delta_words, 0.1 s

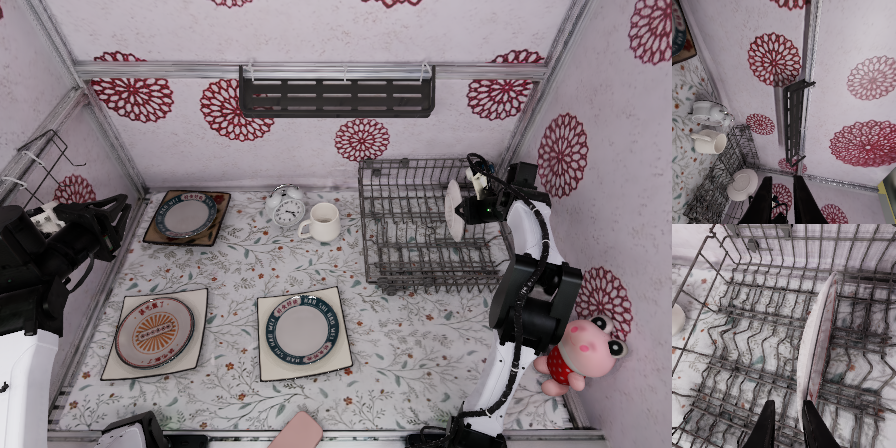R 329 723 633, -33 72 61, 94 19 28, 22. L -376 487 439, 25 19 95, 3 -98 19, 17. Camera 896, 0 78 63, 100 0 0

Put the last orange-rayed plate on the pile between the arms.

R down 11 away 15 ccw 2 tipleft 3 close 1 L tipaway 0 open 1
